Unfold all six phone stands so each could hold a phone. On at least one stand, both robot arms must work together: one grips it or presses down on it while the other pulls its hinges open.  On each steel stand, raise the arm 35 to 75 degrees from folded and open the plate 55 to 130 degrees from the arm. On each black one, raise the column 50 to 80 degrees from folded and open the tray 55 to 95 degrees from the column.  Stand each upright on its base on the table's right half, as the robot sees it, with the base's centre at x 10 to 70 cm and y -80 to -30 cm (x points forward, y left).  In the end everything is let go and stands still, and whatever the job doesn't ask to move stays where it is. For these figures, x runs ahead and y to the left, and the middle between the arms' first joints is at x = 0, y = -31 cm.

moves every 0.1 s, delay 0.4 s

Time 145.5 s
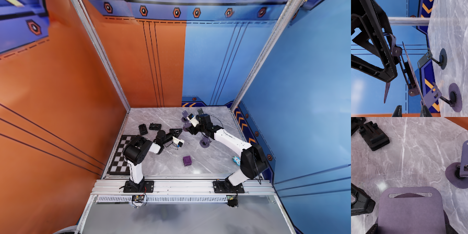C550 R526685378444564553568499573059 L510691374582499557501600500018

L500498500
L500498500
hold
hold
hold
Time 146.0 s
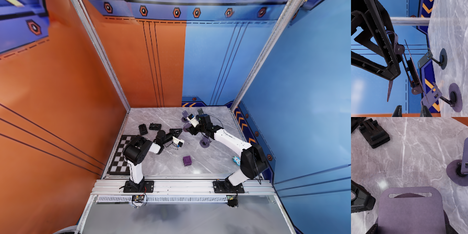C550 R526686377445565552568499573059 L510690374582499557501600501018

hold
R500497499504499504490
R500496499508499508490
R501495498514500515490
R503490497520500521490
R502478499522500522490
R498466503523500522490
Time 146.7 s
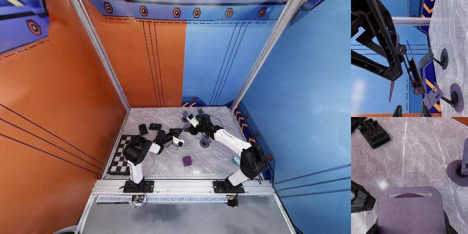C550 R526687378443563553568499574059 L510690374582498557502600501018

R496460506520500517490
R496464504515499513490
R499470502511500509490
R501479499507500506490
R502485497505500505490
